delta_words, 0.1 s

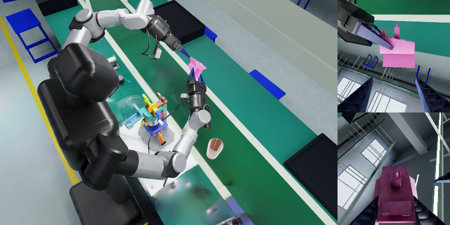R 142 861 804, -2 -9 100, -76 -64 -7, 43. L 84 771 833, 67 74 -12, -27 39 88, 67. Camera 1228, 0 84 53, 100 0 0

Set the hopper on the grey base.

R right 0 close 15 L left 18 down 15 near 6 tipnear 5 cw 4 tipright 6 close 1
